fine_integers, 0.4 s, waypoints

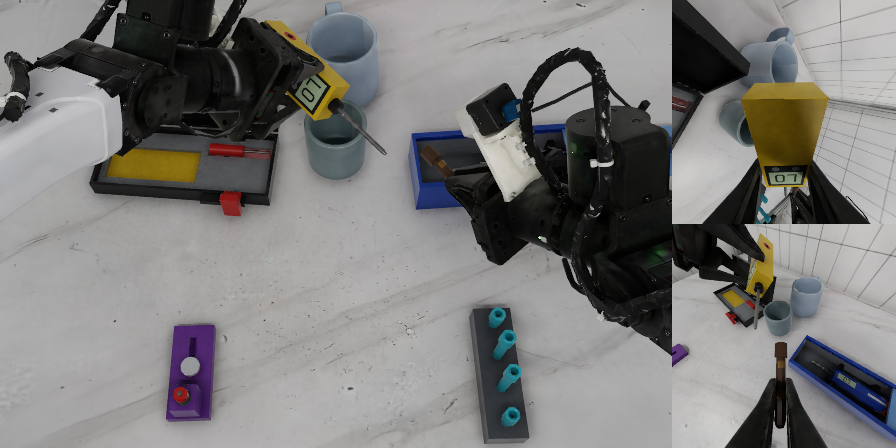R 358 -121 143, 63 55 -54, 65 -76 -2, 10. L 465 39 166, 48 -63 -61, 35 -50 79, 44. Camera 10 -4 703, 47 1 -88, 0 -100 -1
35818,-12055,14265,-23445,-8419,-12633,972,46512,3853,16557,21473,6925,3746,4403

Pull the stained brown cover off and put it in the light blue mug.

51765,-7045,15584,-20587,-6720,-16961,376,40264,3832,19441,21010,1703,6794,3786
